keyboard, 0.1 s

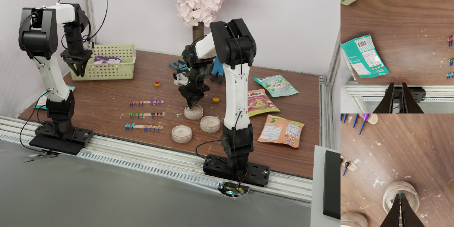R 76 790 1234, -11 97 20, 81 -2 59, 4. L -348 686 1300, 1 100 4, 95 0 -32, 15. Camera 828, 0 56 83, 100 0 0

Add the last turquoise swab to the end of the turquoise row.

R> r1 s1 x2
